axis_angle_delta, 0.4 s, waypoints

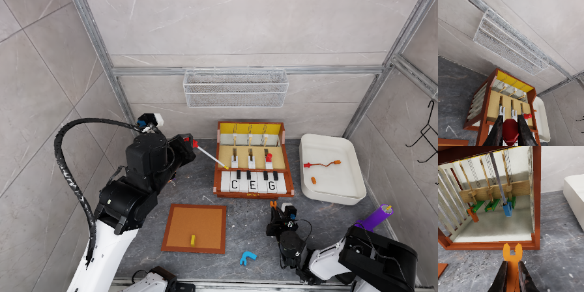R 287 -76 100, 97 16 -15, 14 -98 -17, 13. L 292 222 468, 94 -20 -26, 0 -79 61, 17. Camera -102 92 877, 67 7 -73, 8 -100 -2

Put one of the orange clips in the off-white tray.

right position: -0.8 -6.4 3.2; rotation: 0.84 -0.15 -0.53 10.2; gripper: 0.0
left position: 0.0 0.0 0.0; gripper: 0.0
